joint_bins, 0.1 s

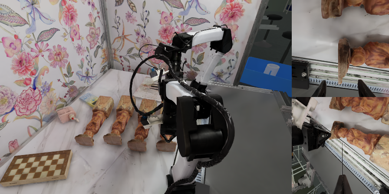R joints 42 68 65 -65 -33 27, 120 -70 215, -14 61 -78, 32 -72 -62, 2. L joints -64 79 59 -71 0 -76, 92 109 114, -1 2 -100, 20 -98 -2, 52. Camera 11 595 675, 28 -75 -59, -94 -34 -1

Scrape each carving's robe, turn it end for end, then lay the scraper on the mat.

128 133 129 130 128 128 0 128 129 124 133 128 128 138
